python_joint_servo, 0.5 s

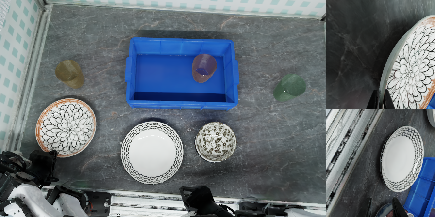R joints 93 66 42 -35 23 -39, 50 -20 124, 35 50 -79, 70 42 58, 27. L joints 68 49 17 -43 34 -16, 141 402 36, 59 -1 -81, 79 -18 58, 5. Camera 74 53 846, 29 1 -96, 7 -100 1
right.servo_j([1.618, 1.150, 0.740, -0.606, 0.399, -0.679])
right.gripper.move(0.027)
left.servo_j([1.178, 0.856, 0.303, -0.743, 0.586, -0.277])
left.gripper.move(0.005)

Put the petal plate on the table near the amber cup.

right.gripper.move(0.028)
left.servo_j([1.185, 0.886, 0.267, -0.635, 0.616, -0.270])
left.gripper.move(0.000)
